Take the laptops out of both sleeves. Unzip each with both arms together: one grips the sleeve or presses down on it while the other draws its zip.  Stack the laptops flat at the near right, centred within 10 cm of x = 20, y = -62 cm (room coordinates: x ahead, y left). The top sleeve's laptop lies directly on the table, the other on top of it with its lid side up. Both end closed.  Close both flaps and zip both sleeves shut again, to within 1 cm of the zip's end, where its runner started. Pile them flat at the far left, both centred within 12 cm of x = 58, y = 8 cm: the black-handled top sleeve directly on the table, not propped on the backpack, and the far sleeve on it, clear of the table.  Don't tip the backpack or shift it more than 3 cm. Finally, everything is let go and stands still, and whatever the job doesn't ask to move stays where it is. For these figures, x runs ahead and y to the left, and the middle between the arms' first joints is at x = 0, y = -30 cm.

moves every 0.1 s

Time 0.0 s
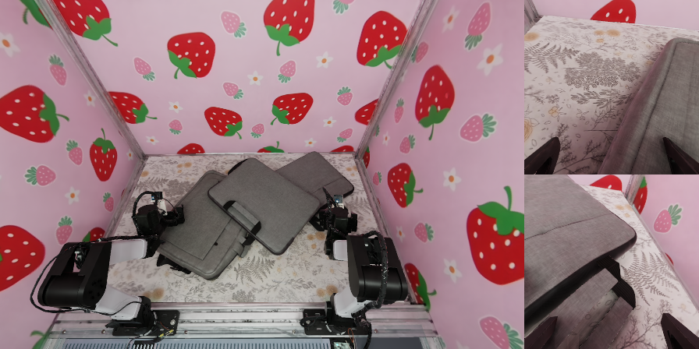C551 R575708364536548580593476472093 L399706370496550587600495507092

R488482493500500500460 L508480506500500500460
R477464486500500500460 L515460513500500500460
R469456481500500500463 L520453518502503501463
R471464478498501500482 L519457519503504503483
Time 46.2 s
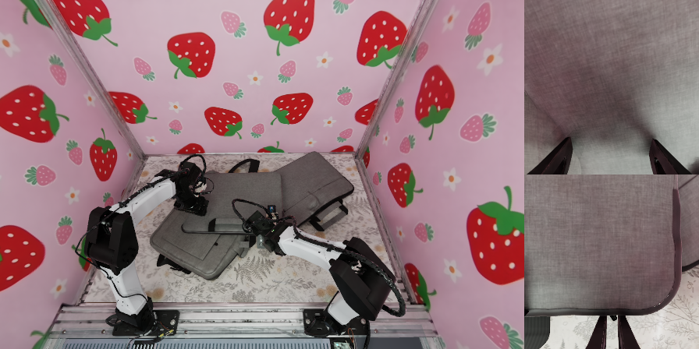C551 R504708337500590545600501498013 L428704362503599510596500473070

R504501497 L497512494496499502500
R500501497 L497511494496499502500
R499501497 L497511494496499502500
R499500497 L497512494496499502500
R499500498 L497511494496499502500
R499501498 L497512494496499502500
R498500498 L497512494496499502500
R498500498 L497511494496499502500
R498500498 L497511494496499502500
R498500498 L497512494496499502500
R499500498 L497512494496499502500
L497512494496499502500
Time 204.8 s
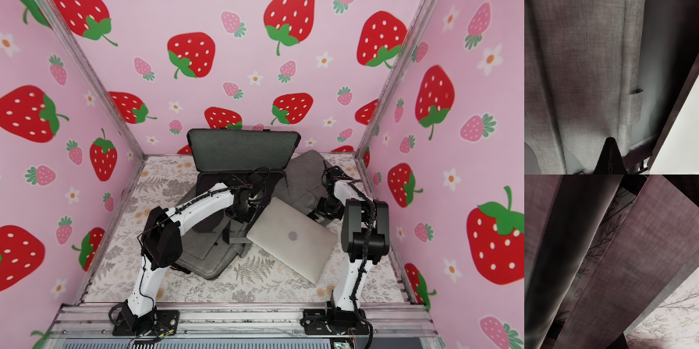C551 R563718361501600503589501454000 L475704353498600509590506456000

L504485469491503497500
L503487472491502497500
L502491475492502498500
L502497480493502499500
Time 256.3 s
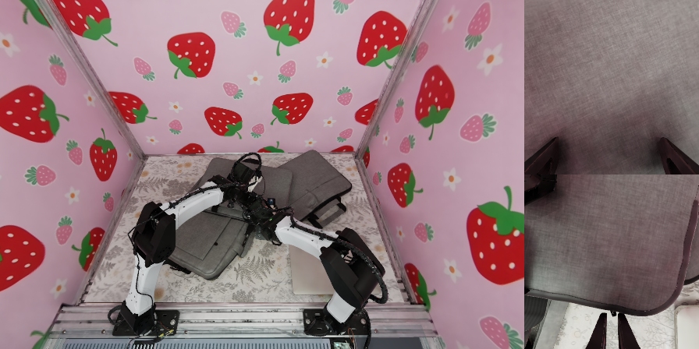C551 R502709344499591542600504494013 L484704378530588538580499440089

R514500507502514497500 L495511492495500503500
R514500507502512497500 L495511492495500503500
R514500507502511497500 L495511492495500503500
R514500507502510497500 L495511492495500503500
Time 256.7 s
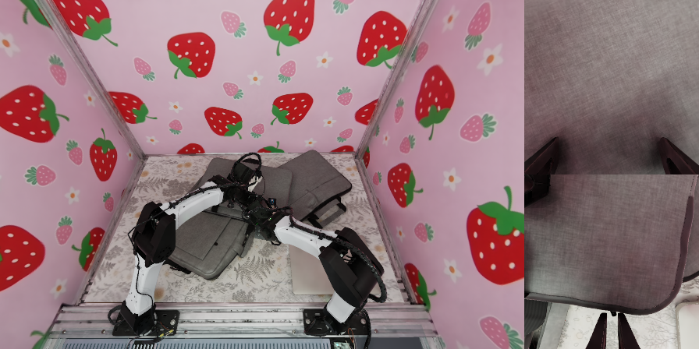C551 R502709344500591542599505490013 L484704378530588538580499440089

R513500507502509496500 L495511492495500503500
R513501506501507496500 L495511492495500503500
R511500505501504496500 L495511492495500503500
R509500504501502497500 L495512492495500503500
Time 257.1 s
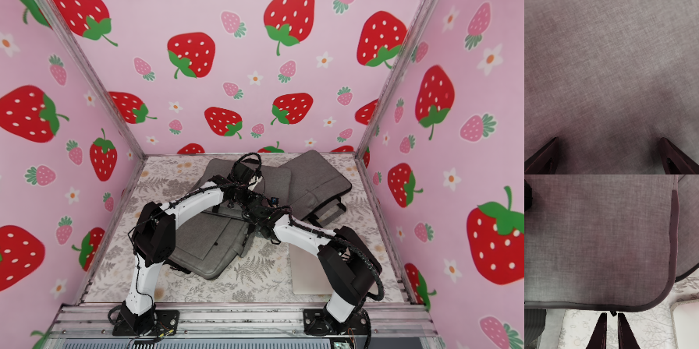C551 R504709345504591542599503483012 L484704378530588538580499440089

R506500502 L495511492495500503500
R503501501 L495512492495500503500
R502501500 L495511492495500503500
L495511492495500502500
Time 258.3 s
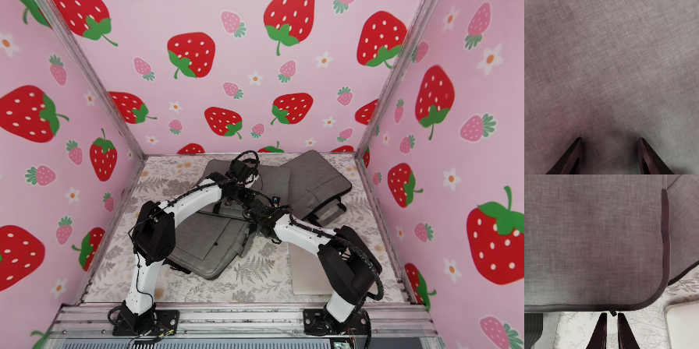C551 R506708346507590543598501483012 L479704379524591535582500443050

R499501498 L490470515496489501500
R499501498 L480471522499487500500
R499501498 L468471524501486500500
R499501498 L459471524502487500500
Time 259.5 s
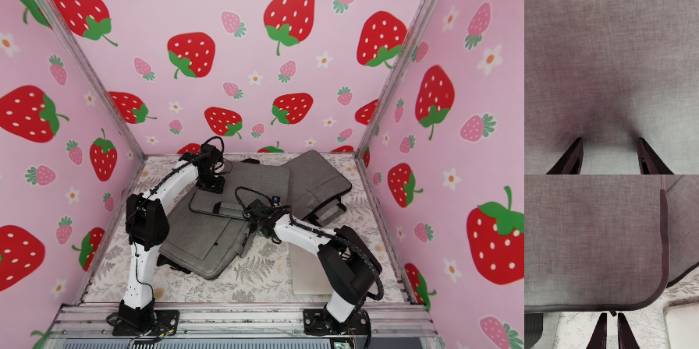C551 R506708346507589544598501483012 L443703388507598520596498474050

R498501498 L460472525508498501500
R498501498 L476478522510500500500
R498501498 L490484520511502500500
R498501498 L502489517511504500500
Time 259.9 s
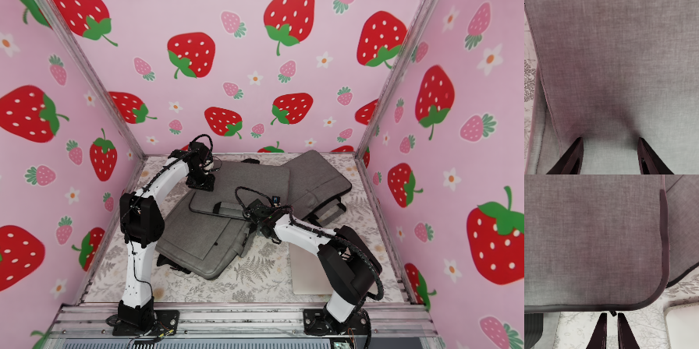C551 R506708346507589544598501483012 L434703390506598519597499478050

R498501498 L503493517511504500500
R498501498 L503497516510503500500
R498501498 L503500515510503500500
R498501500499501501500 L502504513509503500500
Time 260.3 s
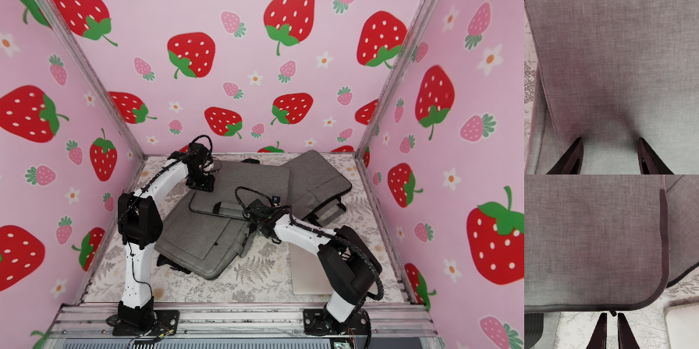C551 R506708346507589544598501483012 L434703390506598521597499477050

R498501502 L502507511509503500500
R498501502 L502506511507503500500
R497501501 L502505511506503501500
R483500505 L502504511505503501500
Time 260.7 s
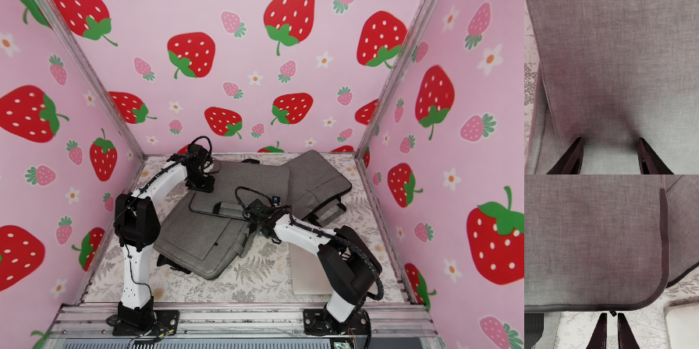C551 R506708346507590544598501482012 L434704390507597524597499477050

R468500508 L502504511505502501500
R457500512 L502504511505502501500
R450499512 L502504511505503501500
R448499511 L503503511505503500500
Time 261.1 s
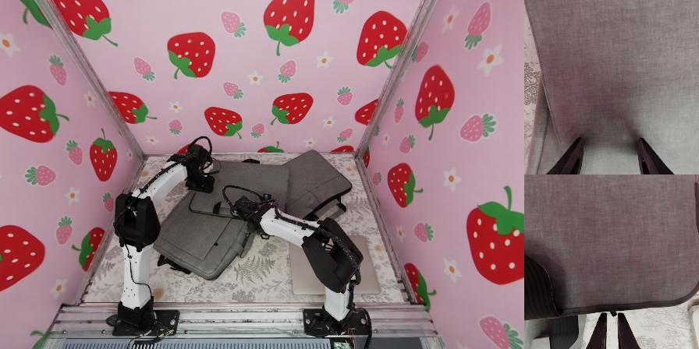C551 R496709349511590542598499478013 L433704390506597524597500477050

R446499511502497502500 L503503511505503500500
R444499511502497503500 L503503511505503500500
R442499512502497504500 L503502511505503500500
R440499513502497504500 L504502511505503500500
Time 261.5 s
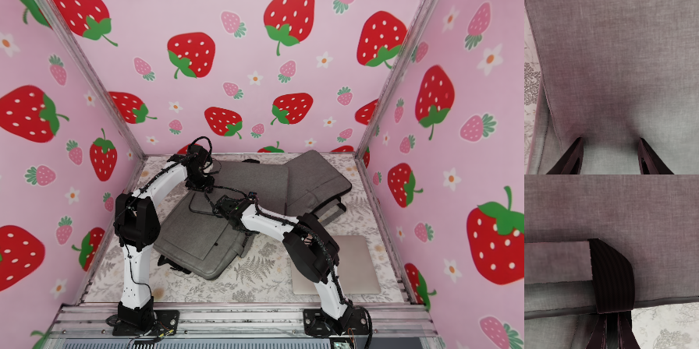C551 R483708351513591540598496479013 L433704390505597524597500477050

R439499515503497505500 L504502511505503500500
R442499515503498506500 L504502511505503500500
R447499515504498506500 L504502511505503500500
R452499515505498507500 L504502511505503500500
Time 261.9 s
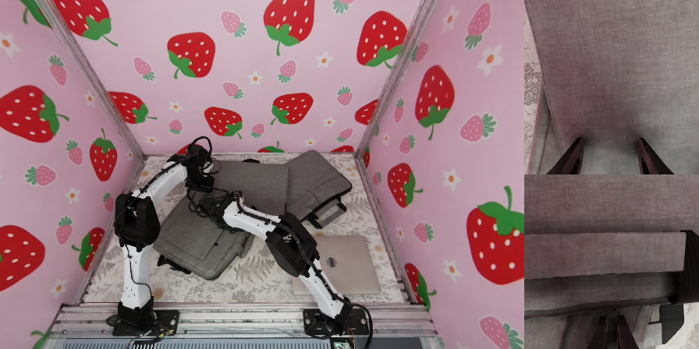C551 R470708352513591539598494481011 L433704390505597524597500477050

R463499515505499507500 L504502511505503500500
R467499515505500507500 L504502510504503500500
R469498516505501507500 L504502510504503500500
R468498516506501507500 L504502510504503500500
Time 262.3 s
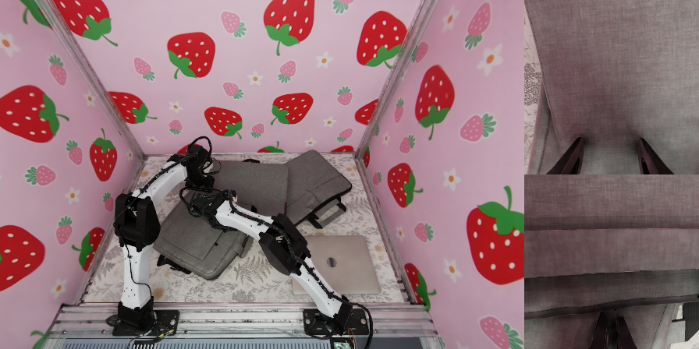C551 R465709353514592537598493481009 L433704391505597525597500477050

R469498516507500508500 L504502510504503500500
R469498516507500508500 L504503510504503500500
R469498516507500509500 L504503510504503500500
R467498517507500509500 L504503510504503500500
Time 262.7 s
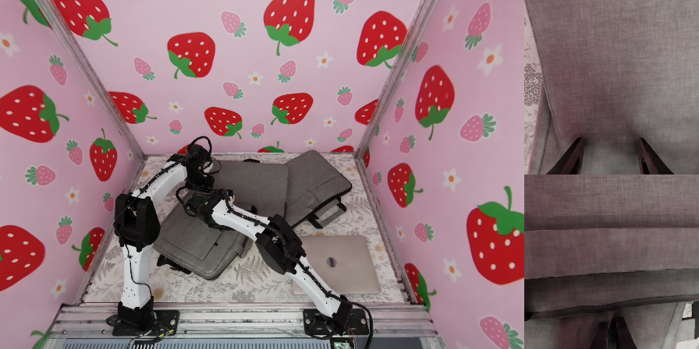C551 R463709353515592537598492481009 L433704391505597525597500477050

R468498517508500509500 L504503510504503500500
R469498516508500509500 L504503510504503500500
R473498516508500509500 L504503509504503500500
R475498516508500509500 L504503509504503500500
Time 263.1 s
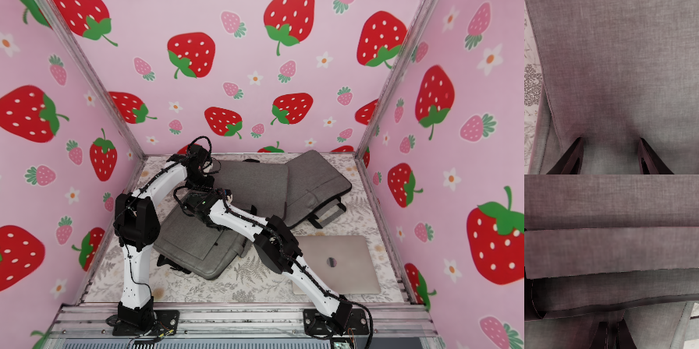C551 R461709353515592537598492481009 L433704391505597525597500477050

R475498515508500509500 L504503509504503500500
R476498515508500509500 L504503509504503500500
R476498515508500509500 L504503509504503500500
R477498515508500509500 L504503509504503500500
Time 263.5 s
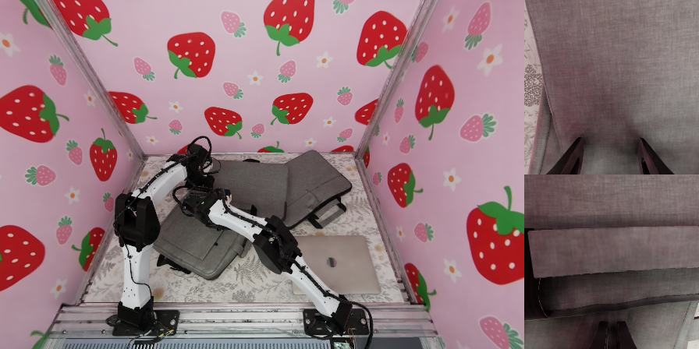C551 R460709354514592537598493481009 L433704391505597525597500477050

R479498514507500508500 L504503509504503500500
R482498514506500508500 L505503508504503500500
R486498512505500507500 L505503508503503500500
R490499510504501506500 L505504507503503500500
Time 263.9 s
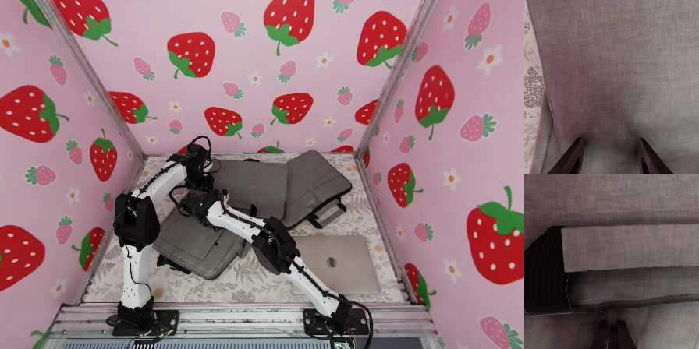C551 R456708355510591541598497482009 L433704392505596526597501477050

R492499508503501504500 L505504506503503500500
R495499507503501503500 L505504506503503500500
R496499507502501503500 L505504506503503500500
R498499506 L505504506502503500500
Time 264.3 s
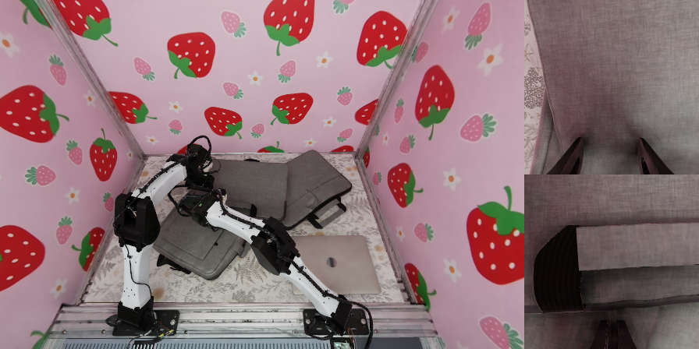C551 R454708355508591542598500482009 L433704392506596527597501478050

R500499505 L505504505502503500500
R501499505 L505504505502503500500
R502499504 L505504506503503500500
R504500503 L505504505502503500500
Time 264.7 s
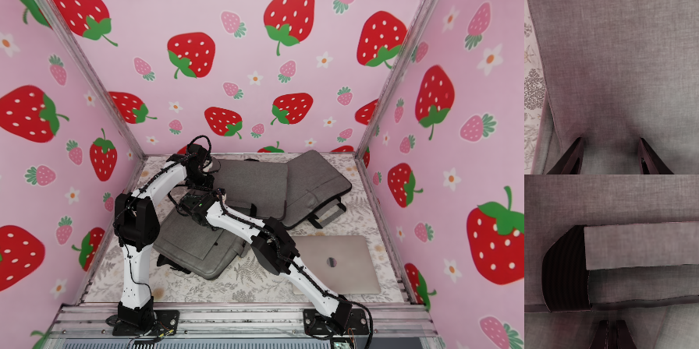C551 R453708356506590543598502482009 L433704392506596527597501478050

R504500503 L505504505502503500500
R504500503 L505504505502503500500
R504500502 L505504505502503500500
R504500502 L506504505502503500500
R504500502 L506504505502503500500
R504500502 L506504505502503500500
R516491497500499499527 L505507503502503500500
R527482493500497499527 L504511501502503500500
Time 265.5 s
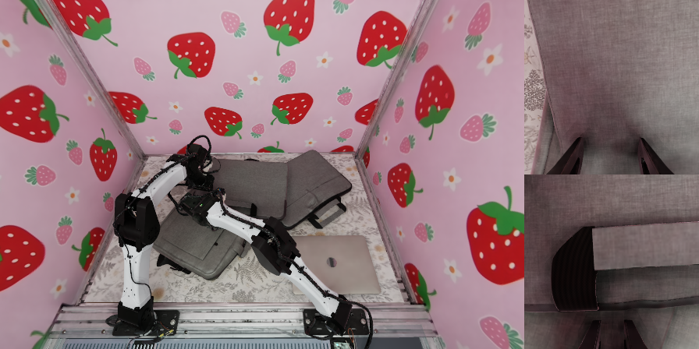C551 R452708357504590544598504482021 L433704392506596528597501478050

R537477489499496497515 L504512499502503500500
R546477483497496495500 L504511499501503501500
R546478478497496495500 L504512499500503501500
R553479477497497495500 L504513499499503501500
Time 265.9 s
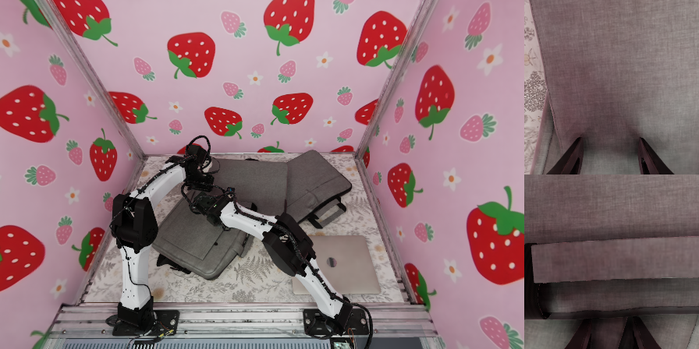C551 R463708357501589546598508483036 L433703392507595530597500478050

R544479478496497494500 L504513499499503501500
R546480479496497494500 L504513499499503501500
R549481479496497494500 L503513499499503502500
R555481478496497494500 L503513499499503502500
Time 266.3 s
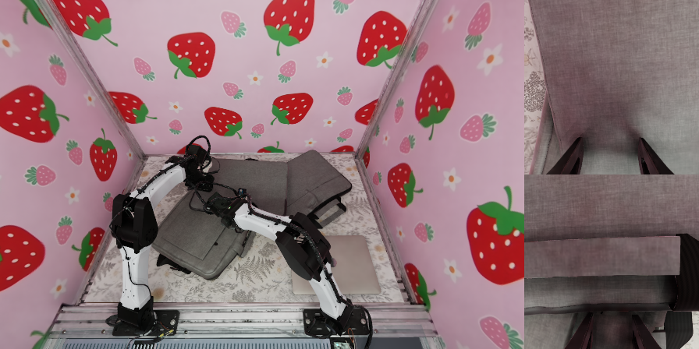C551 R474707356500589547598508483036 L433703392507595530597500478050

R548481479496498493500 L503513499499503502500
R543482481496497493500 L503513499499504502500
R537483481496497493500 L503513499499504502500
R536484481496497494500 L503513499499504502500
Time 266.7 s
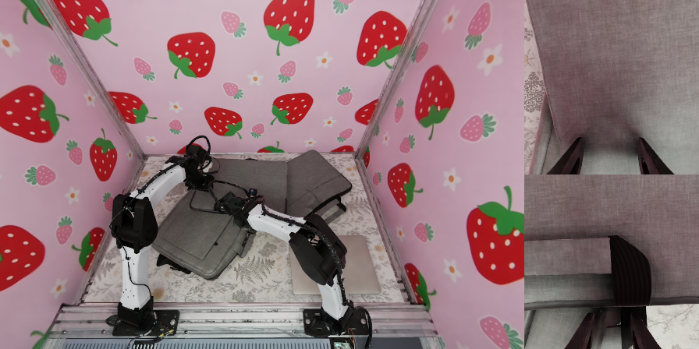C551 R483706355501589546598508483036 L433703393507595530597500478050

R533485482496498494500 L503513499498503502500
R530485482496498494500 L503513499498503502500
R526486482496498494500 L503513499498503502500
R524486482496497495500 L503513499499503502500
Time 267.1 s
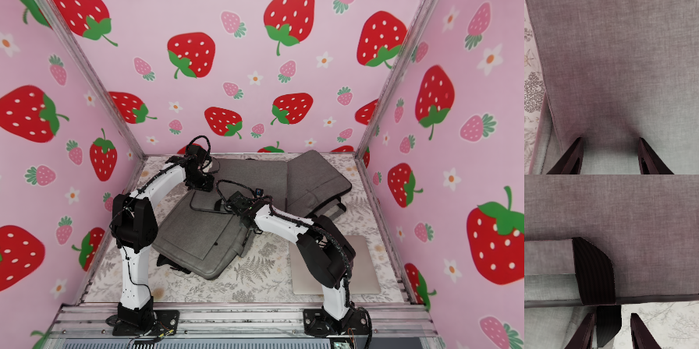C551 R489706354502589546598506483036 L433703393507595530597500478050

R523486482496497495500 L503513499498503502500
R522486483496497495500 L503513499498503502500
R521487483496498495500 L503513499498503502500
R517487483497498496500 L503513499498503502500
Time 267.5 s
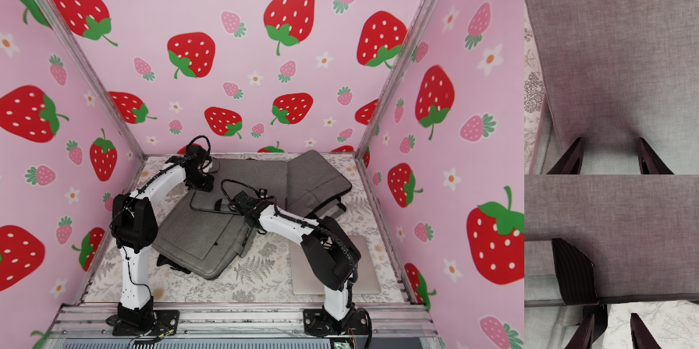C551 R493706354503589546598506483036 L433703393507595530597500478050

R514487483497498496500 L503513499498503502500
R512487483496498496500 L503513499498503502500
R511487483496497496500 L503513499499503502500
R510487483496497496500 L503513499498503502500
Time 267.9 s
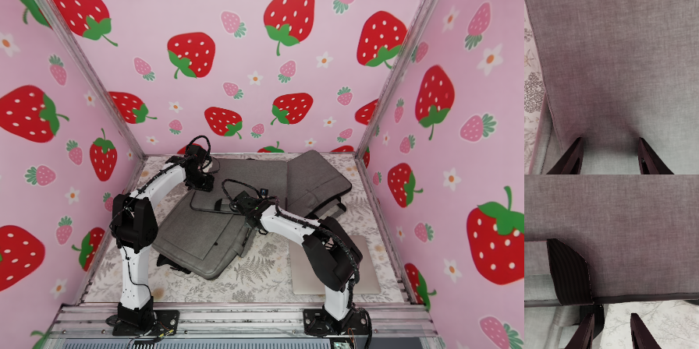C551 R494706354503589546598506483036 L433703393507595530597500478050

R510487483496497496500 L503513499498503502500
R510489484496498496500 L502513499498503502500
R508496485496498495500 L502513499498503502500
R506503487495498495500 L502513499498503502500
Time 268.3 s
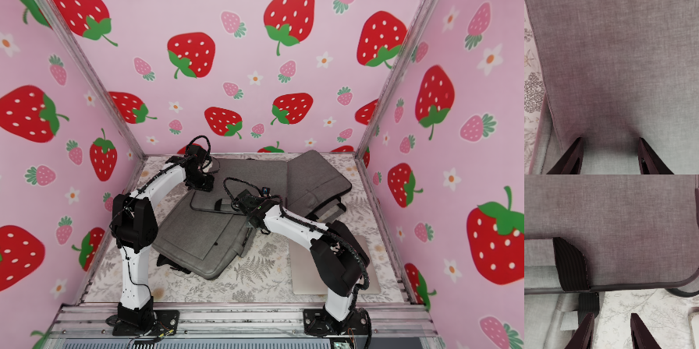C551 R496701352503589546599505484036 L433703393507595530597500478050

R505505491496499496500 L502513499498503502500
R503504495497499497500 L502513499498503502500
R500502497 L502513499498503502500
R498501499 L502513499498503502500
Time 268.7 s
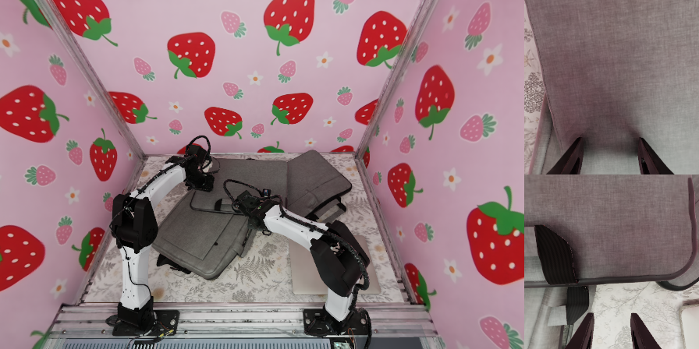C551 R497702350506590543599501484036 L433703393507595530597500478050

R497501500 L502513499498503502500
R496501501 L502513499498503502500
R497500502 L502513499498503502500
R497500502 L502513499498503502500
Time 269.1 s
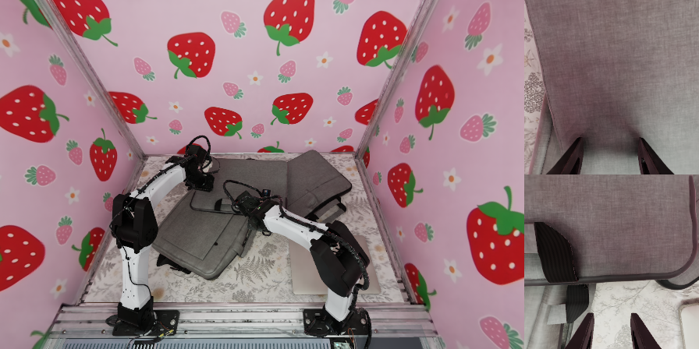C551 R497702350506590542599501485036 L433703393507595530597500478050

R498500502 L502513499498503502500
R498500502 L502513498498503502500
R498500502 L502513499498503502500
R498500502 L502513498498503502500
R498500502 L502513499498503502500
R498500502 L502513499498503502500
R498499501 L502513498498503502500
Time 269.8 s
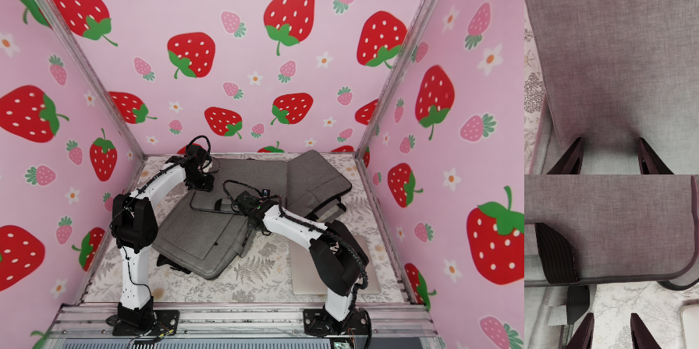C551 R497703350506590542599501485036 L433703393507595530597500478050

L502513498498503502500
L502513498498503502500
L502513498498503502500
R493503506 L502513498498503502500
R488506510500498500500 L502513498498503502500
R486508513500497500495 L502513498498503502500
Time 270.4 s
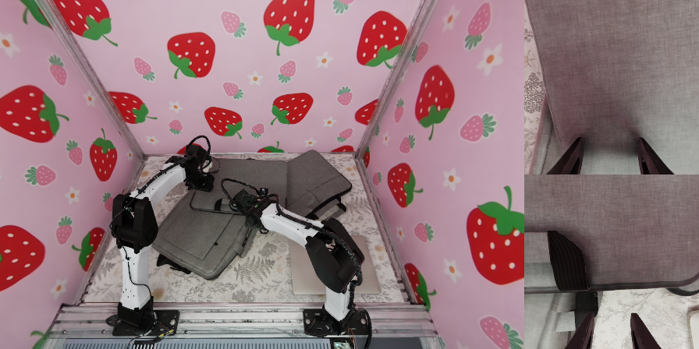C551 R494703352505590543599501485035 L433703393507595530597500478050

R488508510500497500495 L502513498498503502500
R490505508 L502513498498503502500
R491503507500498500500 L502513498498503502500
R493503504 L502513498498503502500
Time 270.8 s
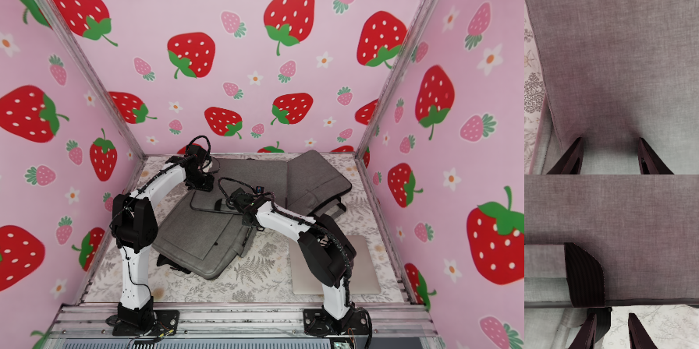C551 R491705355505590544599501487032 L433703393507595531597500478050

R495505503 L502513498498503502500
R498508502 L502513498498503502500
R498509503 L502513498498503502500
R499508503 L502513498498503502500
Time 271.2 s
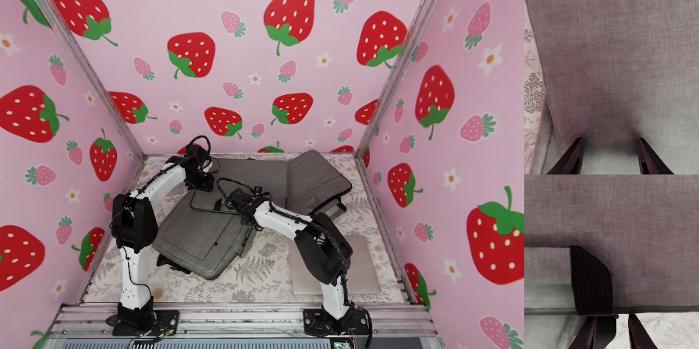C551 R490707356505590543599500488032 L433703393507595531597500478050

R499506502 L502513498498503502500
R500503502 L502513498498503502500
R501502501 L502513498498503502500
R501502501 L502513498498503502500
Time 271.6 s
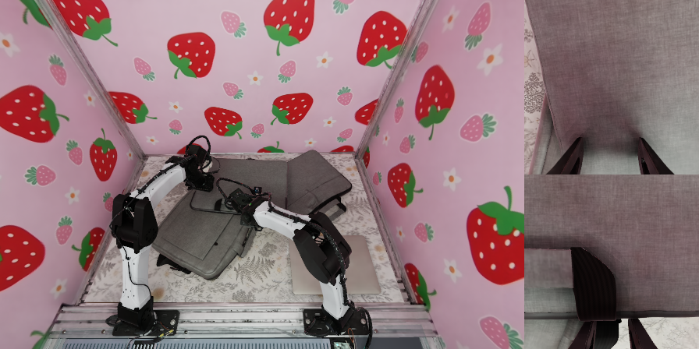C551 R490708357505590544599501488032 L433703393507595531597500478050

R501502501 L502513498498503502500
R502502500 L502513498498503502500
R501502500 L502513498498503502500
L502513498498503502500
L502513498498503502500
L502513498498503502500
L502513498498503502500
L502513498498503502500
L502513498498503502500
R502500500499500499477 L502513498498503502500
R503500500498500498477 L502513498498503502500
R502499500499500498489 L502513498498503502500
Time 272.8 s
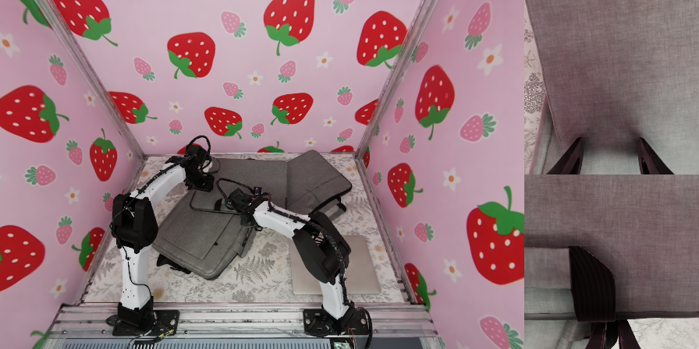C551 R490708356505590543599500489013 L433703393507595531597500478050

L502513498498503502500
R490499501 L502513498498503502500
R479499503 L502513498498503502500
R471499505500500500505 L502513498498503502500
